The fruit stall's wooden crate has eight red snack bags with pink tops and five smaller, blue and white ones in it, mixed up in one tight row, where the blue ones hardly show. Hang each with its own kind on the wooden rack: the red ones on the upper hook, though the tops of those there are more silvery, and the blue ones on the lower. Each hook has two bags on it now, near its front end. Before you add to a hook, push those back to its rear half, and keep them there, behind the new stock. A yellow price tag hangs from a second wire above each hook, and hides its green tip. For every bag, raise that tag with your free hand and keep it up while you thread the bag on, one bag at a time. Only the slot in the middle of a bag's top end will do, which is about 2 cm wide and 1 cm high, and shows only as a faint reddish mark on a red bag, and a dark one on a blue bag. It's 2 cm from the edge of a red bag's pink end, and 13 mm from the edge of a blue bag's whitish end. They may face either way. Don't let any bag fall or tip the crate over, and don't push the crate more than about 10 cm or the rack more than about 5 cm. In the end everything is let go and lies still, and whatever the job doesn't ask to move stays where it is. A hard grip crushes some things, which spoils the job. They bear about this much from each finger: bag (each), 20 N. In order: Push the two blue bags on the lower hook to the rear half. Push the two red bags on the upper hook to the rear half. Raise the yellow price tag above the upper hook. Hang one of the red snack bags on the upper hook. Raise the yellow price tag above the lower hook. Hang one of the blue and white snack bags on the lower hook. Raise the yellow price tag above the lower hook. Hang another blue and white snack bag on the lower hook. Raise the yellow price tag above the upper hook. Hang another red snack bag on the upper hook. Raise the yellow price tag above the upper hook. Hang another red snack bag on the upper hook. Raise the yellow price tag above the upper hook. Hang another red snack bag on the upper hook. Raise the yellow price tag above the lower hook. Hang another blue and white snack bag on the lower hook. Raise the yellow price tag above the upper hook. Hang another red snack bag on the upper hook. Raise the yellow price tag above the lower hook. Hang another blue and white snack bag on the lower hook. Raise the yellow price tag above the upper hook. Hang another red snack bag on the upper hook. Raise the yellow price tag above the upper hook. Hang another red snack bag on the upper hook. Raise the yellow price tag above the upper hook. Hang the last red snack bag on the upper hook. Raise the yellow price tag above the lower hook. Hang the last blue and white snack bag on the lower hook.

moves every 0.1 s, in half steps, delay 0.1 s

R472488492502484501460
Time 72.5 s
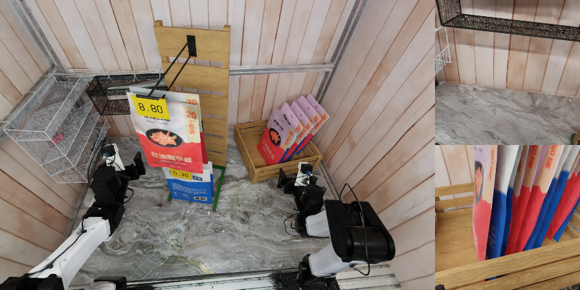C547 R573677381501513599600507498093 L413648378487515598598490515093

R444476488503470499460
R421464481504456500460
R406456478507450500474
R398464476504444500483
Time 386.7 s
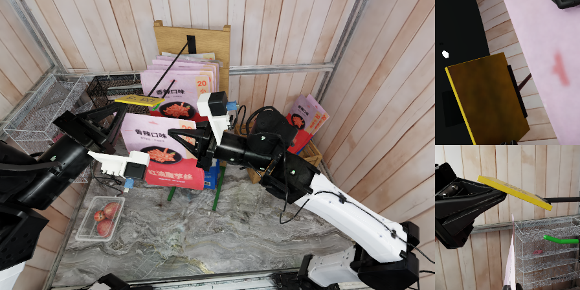C547 R472572333404481521521504598003 L454557336555478581478589539002

R469486528508508502500
R469486528508508502500
R475488527508508502500
R480488525506508501500
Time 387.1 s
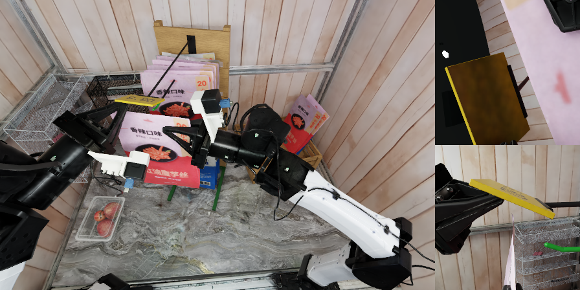C547 R470571334404481521521504598003 L454557336555478581478589539002

R484490523508508502500
R487490522508508502500
R485492521506508501500
R487492522506508501500
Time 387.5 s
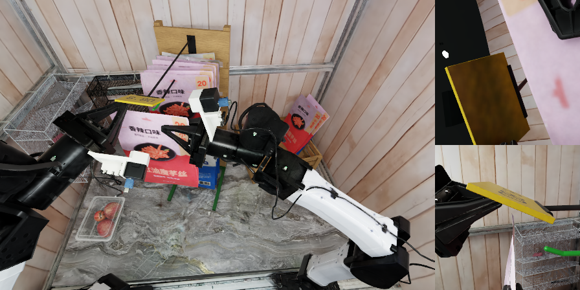C547 R469571334404481521521503598003 L454557336555478581478589539002

R488494521506508501500
R493498512504506500500
R499496506
R502492501
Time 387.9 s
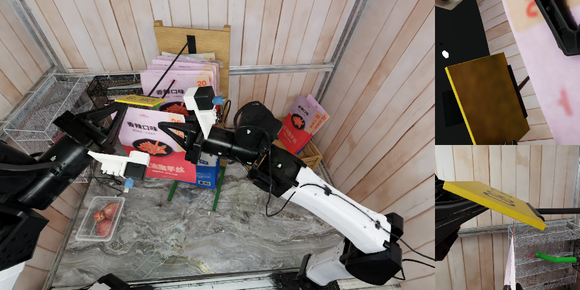C547 R467571337405481524524501597003 L454557336555478581478589539002

R501492498
hold
hold
R498506499
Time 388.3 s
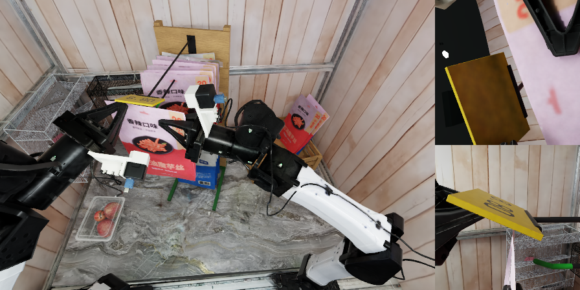C547 R468569337405479524525500597003 L454557336555478581478589539002

R498506499
R498506499
R498504499
R498504499
R498506499
R500504500
R499504502
R499504502
R499504502
R499504502
R499504502
R499504502
R501506505
R501510510
R502510508
R499508506
R500506504
R500504504
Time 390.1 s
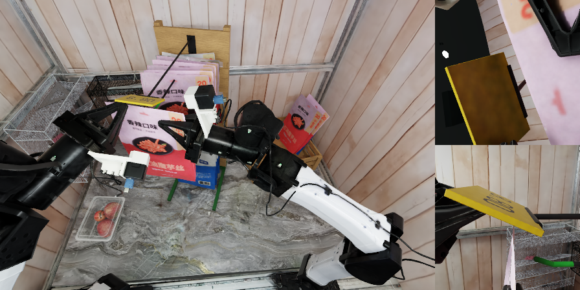C547 R467570337405480524524500597003 L454557336555478581478589539002

R500504504
R500504504
R500504504
R501504503
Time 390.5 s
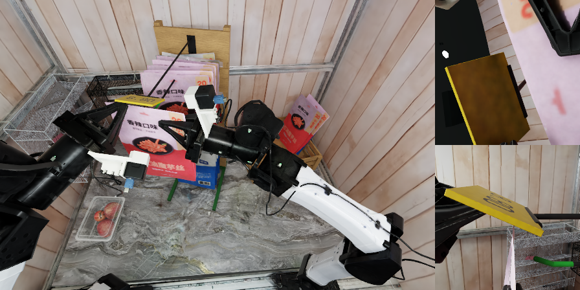C547 R468570337405480524524500597003 L454557336555478581478589539002

hold
hold
hold
hold
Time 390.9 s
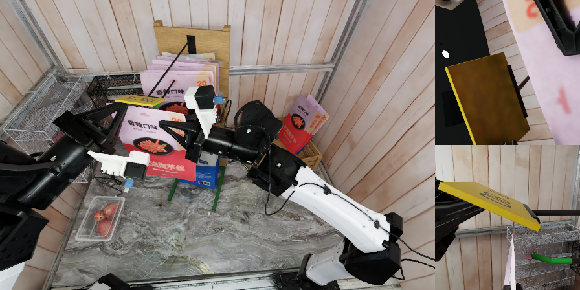C547 R468571338405480524524500597003 L454557336555478581478589539002

hold
R504498505500504500500
R505498510
R507498511500506500500
R510498515500506500500
R510498515500506500500
R510498515500506500500
R510498515500506500500
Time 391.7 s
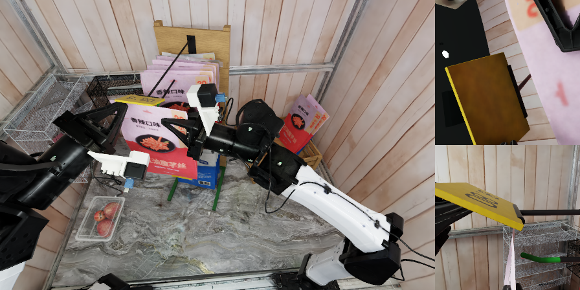C547 R469571340406480526526501597003 L454557336555478581478589539002

R510498515500506500500
R508500514
R510500515500506500500
R510500515498506499500
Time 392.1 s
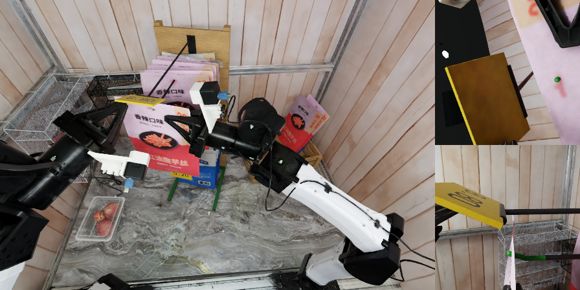C547 R470571342406480528528501596003 L454557336555478581478589539002

R508500514
R508502514498506499500
R509502517498506499500
R508502514
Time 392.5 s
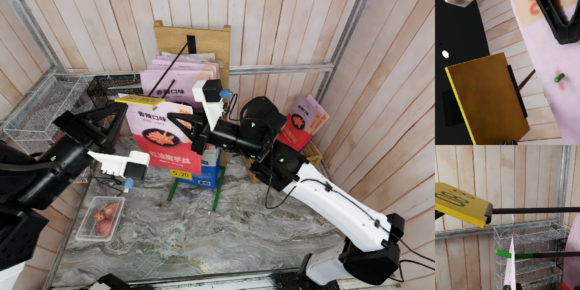C547 R471571344407480530530501595003 L454557336555478581478589539002

R505502510
R503502507
hold
hold
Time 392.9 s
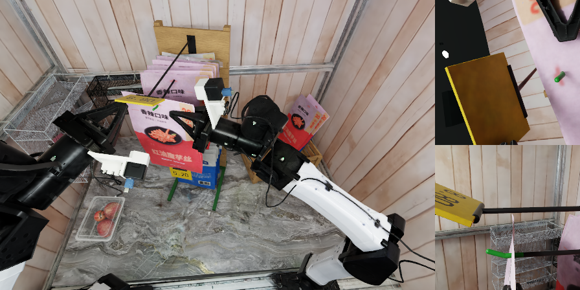C547 R472571345407480531532501595003 L454557336555478581478589539002

hold
R504504521500496500500 L501506503501500494500
R509504540500490500500 L500512504504498486500
R513502557502486501500 L500518507505498480500
R513496557504484505500 L499514506507496476500
R513498557503484507500 L493500503514494473500
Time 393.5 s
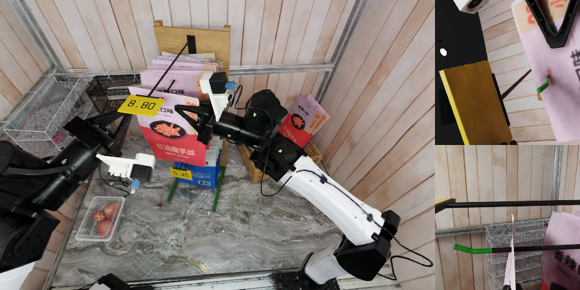C547 R474572354407479530530501595003 L455561338554477581482590538002

R511498556502486508500 L492496502515494472500
R512500561501490510500 L491498507516492470500
R514500567501492510500 L492500509516492470500
R510500546500494507517 L493502512517492471500
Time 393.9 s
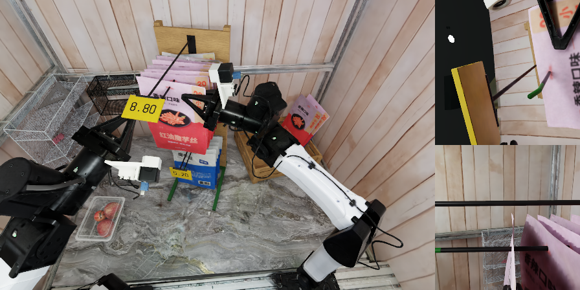C547 R477572364406474524525501597003 L456564338550467580491590542002

R505498526501498503517 L492502514517492471500
R499502506498498499510 L492502514519492472500
R491514504493496496500 L493502515519492472500
R516528500489496491500 L492502514520494475500
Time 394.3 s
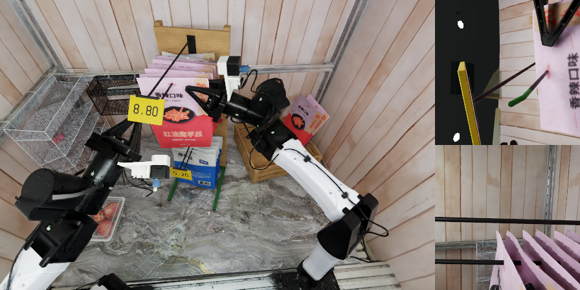C547 R479568368408467523525497597019 L456568341544457579500588548002

R544534496486498489500 L493504512518494478500
R562534490486498489500 L494504510516494481500
R577526481488498493500 L494512510512496484500
R580516471490496494500 L497522510508496486500
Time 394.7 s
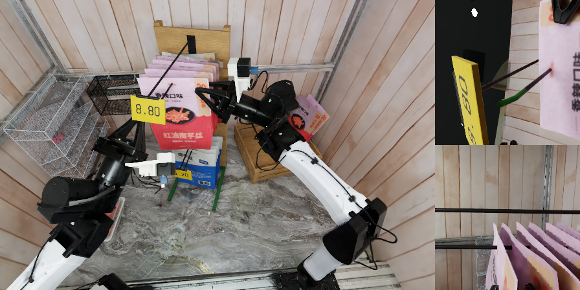C547 R487570368408469524526498597019 L456570344538448576507584554002

R572522473490496494500 L496524507507496488500
R569536490485504493500 L497528505505496491500
R566554507483510494500 L497534505503498495500
R561562518481514493500 L498538503
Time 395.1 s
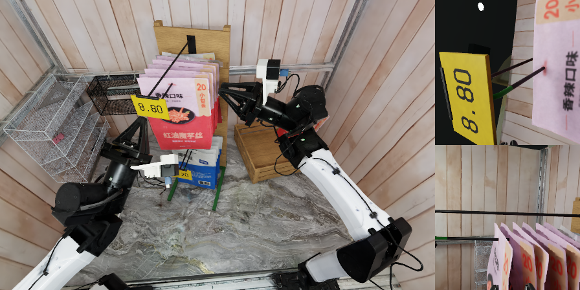C547 R501569365409467526529497596019 L456574345535443575510581557002

R561568530480518495500 L496528502
R561568534480522495500 L497514498
R562572537479526497500 L495502497
R542554527483518497500 L495504497
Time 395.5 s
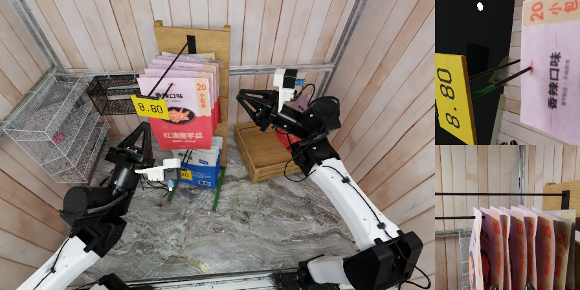C547 R512576369412469537539500592019 L457577345535443574510581558002

R544554531482520499500 L496506500
R553558536484524500500 L497508501
R567570545479532499500 L499510502
R549556534482524499500 L500508504
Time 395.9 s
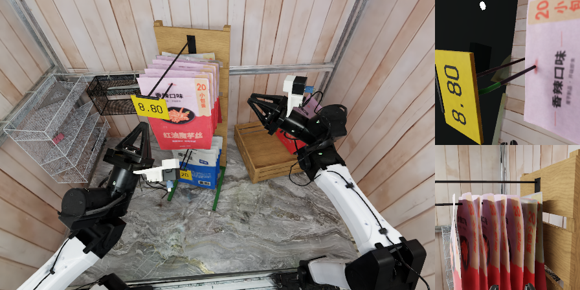C547 R520582372417471547548503587019 L456577344534442574511581558002

R548554533484524500500 L500506504
R556558536484528500500
R570570542481534500500
R551558535484526500500
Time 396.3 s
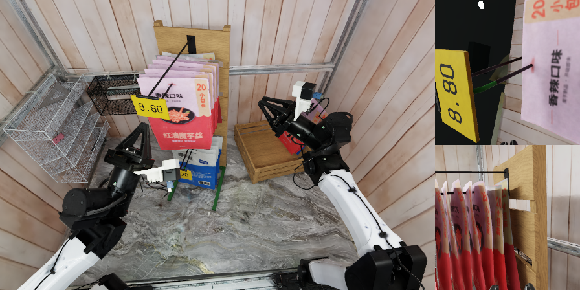C547 R529587377424472558559507581019 L456578345534443574510581558002

R552558534485526498500
R557560537485528498500
R572572543484532500500
R552560534485526498500
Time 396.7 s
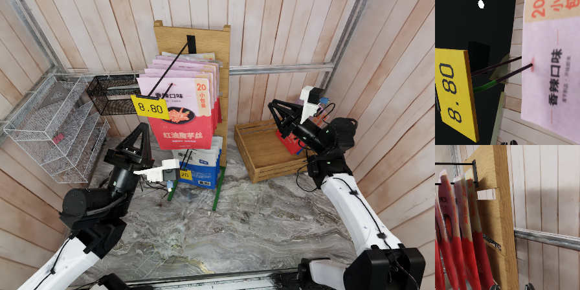C547 R538593382432473568568510572019 L456578345534443575510581558002

R551560531485526498500
R557562534487528499500
R571574540484532500500
R557564534484526500500
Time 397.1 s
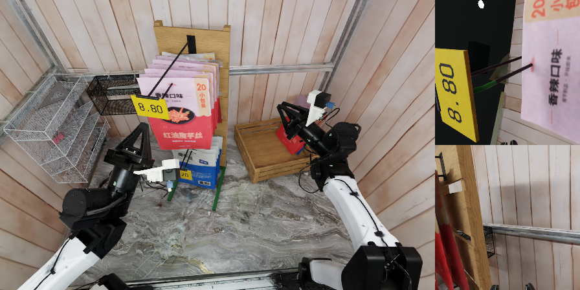C547 R546598386441474577577512563019 L456578345534443575510581558002

R556564536484526500500
R560572540482528499500
R573588549479534499500
R558582544479526499500
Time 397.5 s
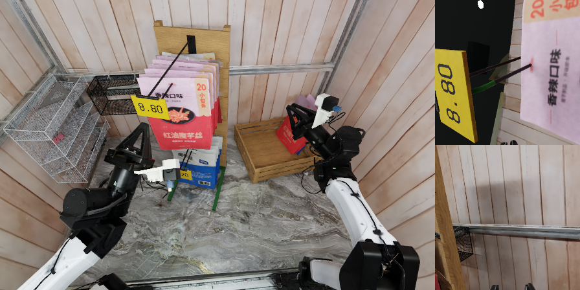C547 R555602389451474584584513553019 L456578345534443575510581558002

R556582543479526499500
R561580541480528498500
R575588545479534499500
R559580538479526499500
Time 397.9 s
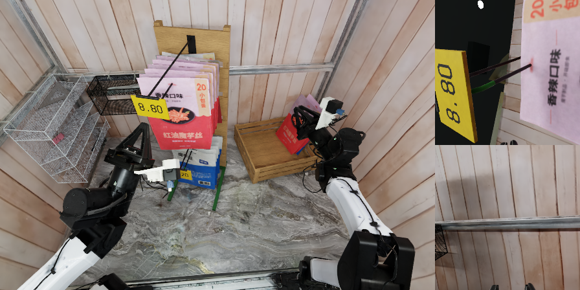C547 R564608394462477590590515542019 L456578345534443575510581558002

R559582538481528500500
R563580538481528500500
R577588543479534499500
R559580533479526499500
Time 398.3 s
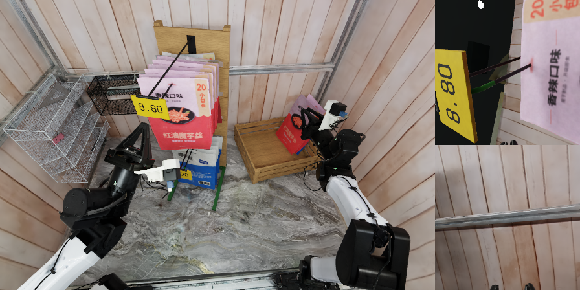C547 R573614399474479594594517529019 L456578345534443575510581558002

R559582533479528499500
R562580533481528500500
R577590539481534500500
R560582532481526500500
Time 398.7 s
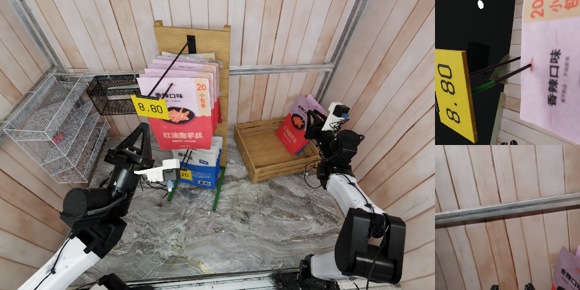C547 R582620403487482598597519517019 L456578345534443575510581558002

R560580529482526499500
R561578530484528500500
R569584532484530500500
R572596536484530500500
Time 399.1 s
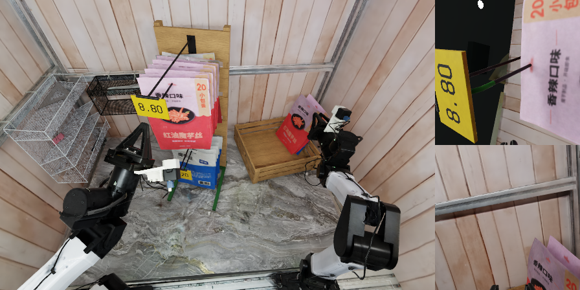C547 R591627408499486599598520504019 L456578345534443575510581558002

R567594533488530500500
R555582528491526499500
R544574524494522499500
R537566520497518498500
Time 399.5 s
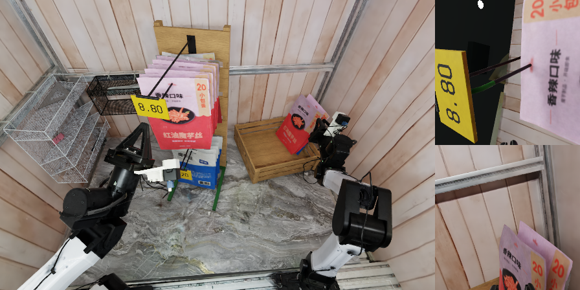C547 R600639413511489599597522491019 L456578345534443575510581558002

R531560518497514498500
R527558516496512500500
R521546512494510499500
R518536513494508499500
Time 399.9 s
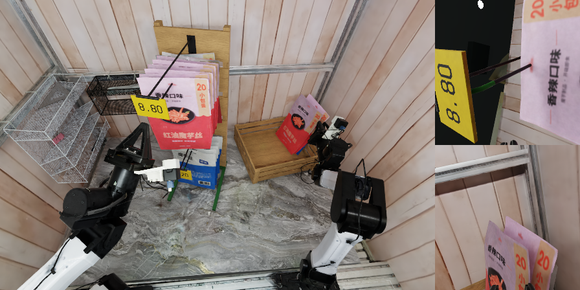C547 R603645416517487598597522487019 L456578345534443575510581558002

R516528516494506499500
R515528521491504499500
R514532523490504501500
R514536523488504500500
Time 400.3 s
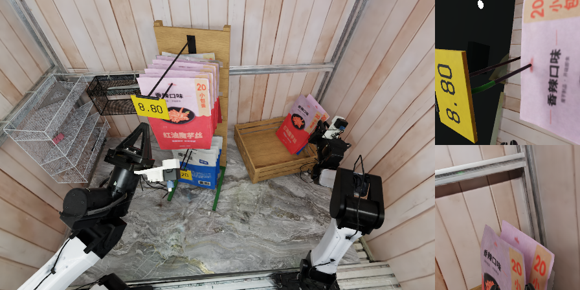C547 R605645418518484597597522486019 L456578345534443575510581558002

R513540524487504502500
R512540519486504501500
R509538512486504501500
R507540509486502501500
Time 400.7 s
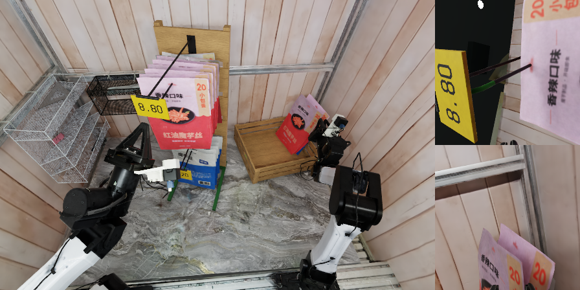C547 R605644420518483597597522486019 L456578345534443575510581558002

R507540509486502501500
R507540509486502501500
R507540509486502501500
R507538509486502501500
R506530506488502500500
R503520502493502500500
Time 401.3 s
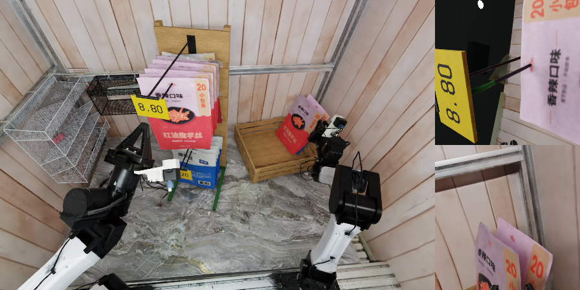C547 R606648421519486597596522484019 L456578345534443575510581558002

R502508501
hold
hold
hold
